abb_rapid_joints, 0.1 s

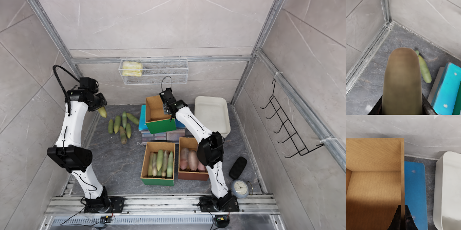R joints 32 122 121 -47 24 14, 508 -63 237, 72 -1 -69, 10 -99 12, 4. L joints 3 110 127 -71 -11 -26, 467 359 313, 56 22 -80, 50 -86 11, 40. Camera -109 -72 913, 63 1 -78, -1 -100 -2
T_ROB_R: MoveAbsJ [32.3,122.3,120.6,-46.9,23.8,14.4], vmax, fine, tool0;
T_ROB_R: g_MoveTo 3.8;
T_ROB_L: MoveAbsJ [2.6,110.3,126.9,-71.2,-11.3,-25.8], vmax, fine, tool0;
T_ROB_L: g_MoveTo 39.6;

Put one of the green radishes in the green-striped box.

T_ROB_R: MoveAbsJ [33.1,125.3,123.2,-45.6,21.9,21.8], vmax, fine, tool0;
T_ROB_R: g_MoveTo 0.4;
T_ROB_L: MoveAbsJ [2.6,110.7,127.6,-72.0,-11.4,-25.9], vmax, fine, tool0;
T_ROB_L: g_MoveTo 33.1;
